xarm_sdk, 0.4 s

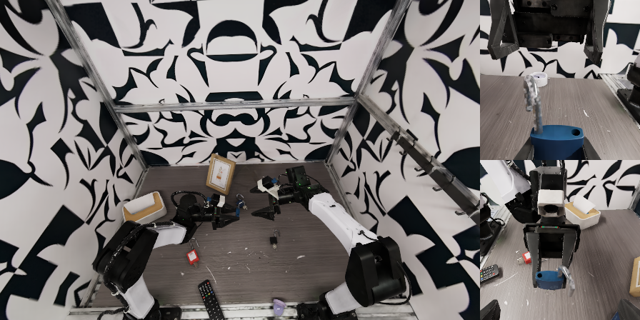R 316 -68 262, 1 95 -30, 100 -1 -1, 95. L 302 3 199, -1 -100 -2, -100 1 5, 37. Camera -62 -17 877, 70 0 -72, -2 -100 -2
right.set_servo_cartesian([316.4, -67.5, 262.0, -177.6, -72.7, 86.9])
right.set_gripper_position(850)
left.set_servo_cartesian([302.4, 2.8, 198.5, 115.3, -86.9, -25.7])
left.set_gripper_position(330)

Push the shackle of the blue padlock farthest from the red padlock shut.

right.set_servo_cartesian([316.1, -67.3, 263.8, -177.8, -72.9, 87.2])
left.set_servo_cartesian([300.2, 3.4, 207.6, 102.8, -88.7, -13.3])
left.set_gripper_position(0)
